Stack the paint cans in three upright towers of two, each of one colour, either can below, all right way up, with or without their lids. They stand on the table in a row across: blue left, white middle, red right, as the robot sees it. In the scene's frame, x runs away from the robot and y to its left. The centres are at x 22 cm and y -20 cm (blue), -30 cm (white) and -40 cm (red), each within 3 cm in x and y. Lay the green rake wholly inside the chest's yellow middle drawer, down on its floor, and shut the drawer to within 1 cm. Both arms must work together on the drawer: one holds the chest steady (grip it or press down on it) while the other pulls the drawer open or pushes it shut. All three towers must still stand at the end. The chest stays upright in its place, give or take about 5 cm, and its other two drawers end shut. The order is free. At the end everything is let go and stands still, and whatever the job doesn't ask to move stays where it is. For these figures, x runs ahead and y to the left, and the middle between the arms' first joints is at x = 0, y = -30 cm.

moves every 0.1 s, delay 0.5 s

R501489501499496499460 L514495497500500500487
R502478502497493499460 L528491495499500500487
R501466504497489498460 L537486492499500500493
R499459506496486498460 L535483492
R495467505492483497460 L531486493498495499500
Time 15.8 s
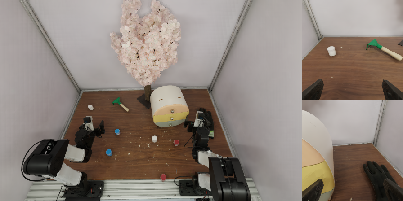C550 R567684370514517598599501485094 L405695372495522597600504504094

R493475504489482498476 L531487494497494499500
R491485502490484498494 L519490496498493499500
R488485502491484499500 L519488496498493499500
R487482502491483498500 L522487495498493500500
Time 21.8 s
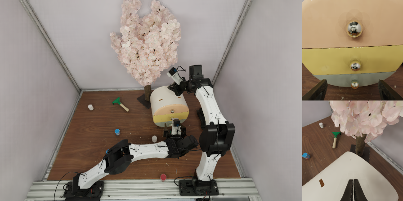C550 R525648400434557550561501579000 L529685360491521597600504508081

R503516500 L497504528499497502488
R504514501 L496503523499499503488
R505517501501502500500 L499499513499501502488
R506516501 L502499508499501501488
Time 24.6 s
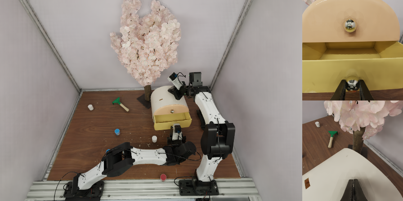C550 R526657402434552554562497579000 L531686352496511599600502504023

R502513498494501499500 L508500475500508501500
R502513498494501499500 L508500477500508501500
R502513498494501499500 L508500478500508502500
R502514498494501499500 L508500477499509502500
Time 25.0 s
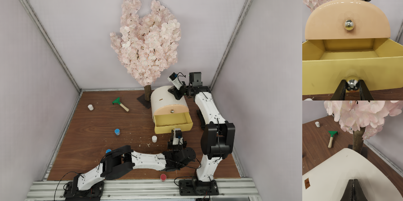C550 R526657402434552554562497579000 L531685348498509600600502502023

R502513498494501499500 L508500478499509502500
R502513498494501499500 L508500481499508502500
R502513498494501499500 L507500484499508502500
R502513498494501499500 L507500485499507502500
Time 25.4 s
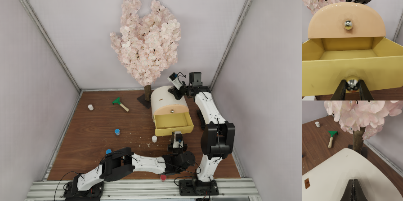C550 R526657402434552554562497579000 L532685344500508600600502500023

R502513498494501499500 L507500486498507502500
R502514498494501499500 L507500486498507502500
R502513498494501499500 L507500487498507502500
R502514498494501499500 L507500491499506501500
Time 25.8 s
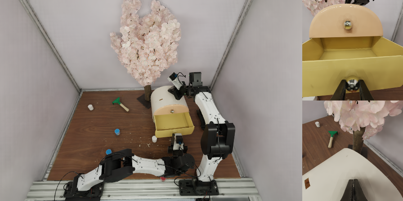C550 R526657402434552554562497579000 L532685342501507600600502499023

R502513498494501499500 L506500496499505501500
R502513498494501499500 L506500499499504500500
R502514498494501499500 L505500500499503500500
R502513498494501499500 L505500500499503500500
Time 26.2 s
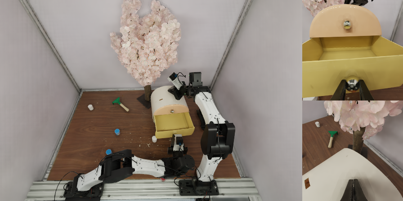C550 R526657402434552554562497579000 L532685340503507600600503497023

R502514498494501499500 L504500501
R502513498494501499500 L504500501
R501513498494501499500 L503500501
R501513498494501499500 L502500501
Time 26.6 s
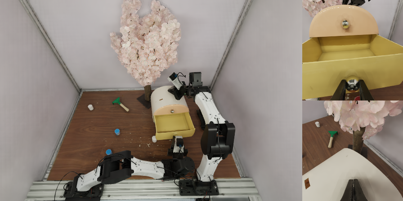C550 R526657402434552554562497579000 L532685339504508600600504495023

R501513498494501499500
R501513498494501499500
R501513498494501499500 L501500501500500499534
R501514498494501499500 L501500501500500499534
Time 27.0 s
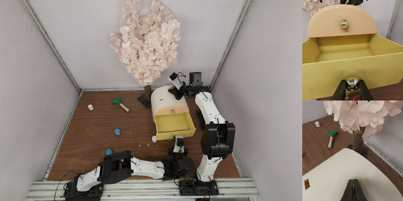C550 R526657402434552554562497579000 L533685339506508599600504494023

R501513498495501499500 L495498502501496499520
R501514498494501499500 L486495505503491499500
R501513498494501499500 L485495505503490499500
R501513498495501499500 L485495505503490498500
R501513498495501499500 L485494490501496499500
